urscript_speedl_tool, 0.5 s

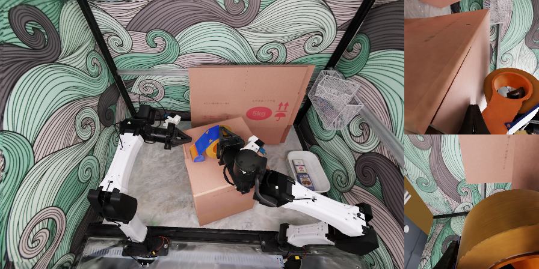R 55 444 369, -27 2 96, -11 99 -5, 34. L -67 541 423, 96 28 2, 28 -96 -7, 0. Camera 911, -2 77 64, 100 2 0

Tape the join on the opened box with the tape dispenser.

speedl(in_tool([0.137, 0.000, -0.001, 0.00, 0.01, 0.00]), a=5) # right
rq_move(255) # right
speedl(in_tool([0.000, 0.001, 0.000, 0.00, -0.01, 0.01]), a=5) # left
rq_move(255) # left
